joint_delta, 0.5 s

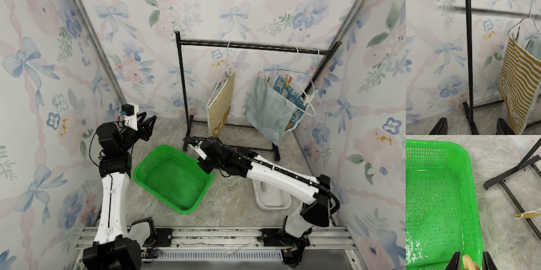R joints 60 97 93 -42 14 -1, 270 75 256, 54 46 -71, 76 -62 18, 19. L joints 14 62 62 0 39 -1, 361 286 413, 90 -43 -1, -43 -90 1, 43. Camera -119 76 893, 63 -1 -78, 0 -100 1

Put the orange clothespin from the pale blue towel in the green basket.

R533615596479442516481 L500500500500500500501
